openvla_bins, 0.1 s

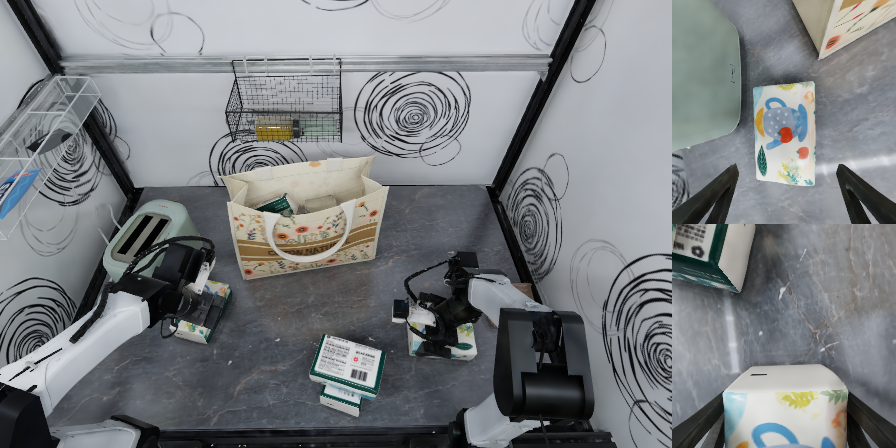R 192 249 879, -42 56 72, 9 -76 64, 89. L -310 177 848, -9 24 97, 95 33 1, 94. Camera 879, 1 -64 -77

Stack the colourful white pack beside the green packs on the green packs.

128 128 128 128 128 128 209 128 128 128 128 128 128 255
